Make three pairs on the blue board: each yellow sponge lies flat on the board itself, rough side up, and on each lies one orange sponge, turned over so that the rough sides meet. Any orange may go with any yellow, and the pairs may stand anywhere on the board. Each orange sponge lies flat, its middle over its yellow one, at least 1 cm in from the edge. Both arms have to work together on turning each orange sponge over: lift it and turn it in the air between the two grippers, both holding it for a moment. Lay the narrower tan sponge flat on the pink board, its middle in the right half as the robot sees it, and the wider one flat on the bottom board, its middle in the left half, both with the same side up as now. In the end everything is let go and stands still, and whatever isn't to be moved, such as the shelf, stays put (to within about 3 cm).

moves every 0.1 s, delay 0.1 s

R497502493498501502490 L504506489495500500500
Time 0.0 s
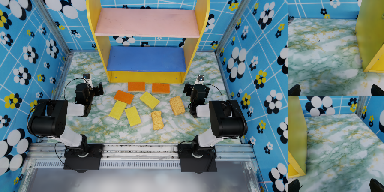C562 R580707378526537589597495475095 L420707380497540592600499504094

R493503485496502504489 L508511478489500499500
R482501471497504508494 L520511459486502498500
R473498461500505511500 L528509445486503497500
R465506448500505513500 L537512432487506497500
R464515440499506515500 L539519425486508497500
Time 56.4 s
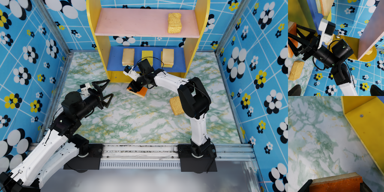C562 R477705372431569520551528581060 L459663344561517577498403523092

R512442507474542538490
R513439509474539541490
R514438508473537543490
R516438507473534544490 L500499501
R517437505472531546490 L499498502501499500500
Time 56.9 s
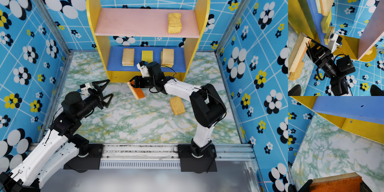C562 R482692371420549535559574532059 L459663344561517577498403523092

R518436504472527547490 L505492503503499498500
R520434504473524548490 L510486505505498497500
R522437503476520544490 L530481506507498494500
R524440502479517541490 L545478508508496491500
R521451501486512531490 L557485510505495493500
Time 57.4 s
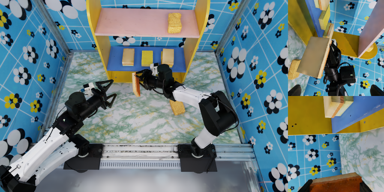C562 R487680371415527545525596489059 L467663343564516575499402521092

R519463501492509522490 L557489514502492495500
R514474501498506513490 L539487518501491497500
R511482501501505507490 L524481520501493497500
R509484500504504505490 L507475515503494494500
R509483500505504504490 L502476511503495494500
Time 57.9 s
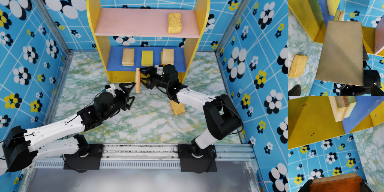C562 R490674372414518548506596473059 L488669345563523574506403525092

R509483500505504504490 L500482508503496495500
R508482501506503504490 L500484507502497495500
R508482501506503504490 L501484506502498495500
R507484501505503503490 L501484506502498495500
R505489502504503502490 L501486505502498496500
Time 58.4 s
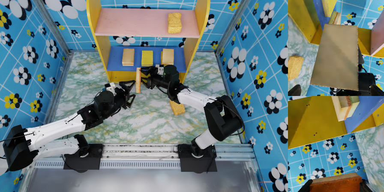C562 R492671371414515550503597476059 L488667346563521575503403524092

R503495502 L500490504501498497500
R502501502 L499496503
R501504501
R501504501
R500502501
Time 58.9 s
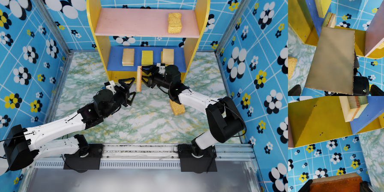C562 R492669371415513551501598478059 L488665347562518576500403523092

hold
hold
L502491501508502497500
L504481503515503492500
L505491506517504494500
L506508507515504499500
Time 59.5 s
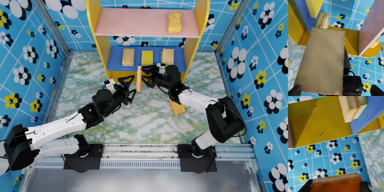C562 R492669371415513552501598478059 L488660350562507578494401514092

L511520510507503505500
L515522513500502507500
L515515511499502506500
L514505511499502504500
L509497505501502502500
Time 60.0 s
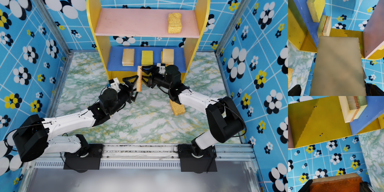C562 R493669372415513552501598478059 L492668356561510578500401513092

L505497501501502501500
L503501498501503502500
L502503498501503502500
L502503498501502502460
L502503497501502502460
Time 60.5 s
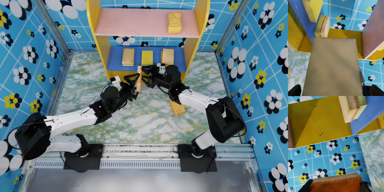C562 R493669372415513552501598478059 L493667357562509578499401513074

L502503497501502502469
R500502500 L502500497501502501487
R499502499 L502500498501502501488
L502500497501502501488
L502500497
L501500498
R500502500 L501500498
L501500498
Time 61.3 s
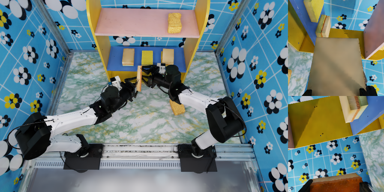C562 R493669372415512552501598478059 L493668357562510578500401513056

L501500498
L501500498
L501500498
hold
hold
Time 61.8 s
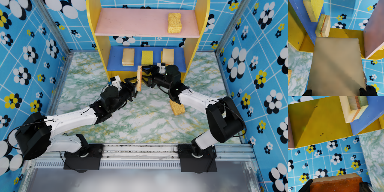C562 R493669372415512552501598479059 L493668357562510578501401513056

R500504500499500499536
R500505500498500499536
R506499495499501499524
R512489491501502499500 L496501502498497498490
R530489481507505495500 L496502503497496497490
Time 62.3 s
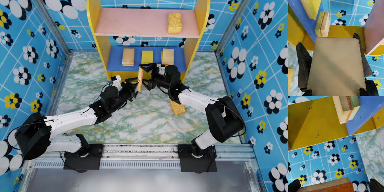C562 R493672371416517551504597474093 L494667356565510576504401510055

R547492473513507491500 L496502503497496497490
R561513469522510478500 L497501502498497497490
R566530470527511466500 L498501502498498498490
R563544472530510455500 L499502501
R561550474532508449500 L499503501498499500490
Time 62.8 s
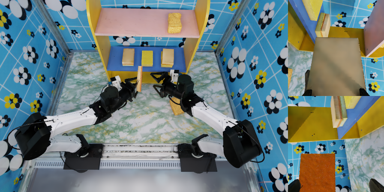C562 R514677359427525564529596495093 L493668356563510577501401512055

R558550476531505445500 L496500496499499501490
R557549478529503443500 L492497492500500502490
R556547479527500442500 L491510494500499511490
R556547479525499441500 L491526499499498519490
R555551480519499442500 L496543509498496538490
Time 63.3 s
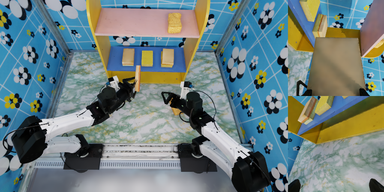C562 R535695349451541577581554523093 L490666355562510578503401511055

R553554480514499444500 L499550515497496553490
R546549487505500454500 L503541521499497562490
R539542492498501463500 L503530522501500566490
R525531500495502477500 L500525520502503567490
R514523504495503488500 L496526518501504569490
